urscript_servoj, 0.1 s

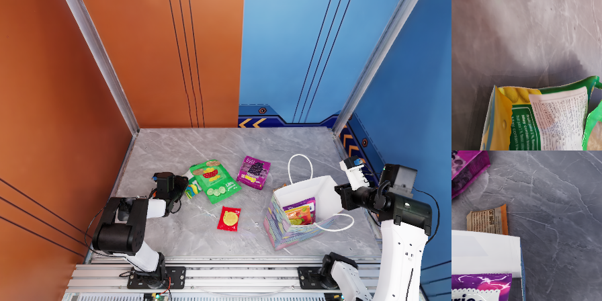R joints -23 50 67 -71 -26 -30, 212 -314 263, 66 19 -72, 28 -96 0, 2. L joints -3 91 28 25 9 -64, 374 255 35, 77 -20 -61, 47 -47 75, 47. Camera -138 51 879, 64 1 -77, 0 -100 -1
servoj([-0.3945, 0.8689, 1.1722, -1.2390, -0.4499, -0.5301]) # right
rq_move(249) # right
servoj([-0.0600, 1.5921, 0.4850, 0.4448, 0.1558, -1.1086]) # left
rq_move(125) # left

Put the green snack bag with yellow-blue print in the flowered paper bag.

rq_move(255) # right
servoj([-0.0633, 1.5892, 0.4880, 0.4388, 0.1535, -1.1104]) # left
rq_move(178) # left
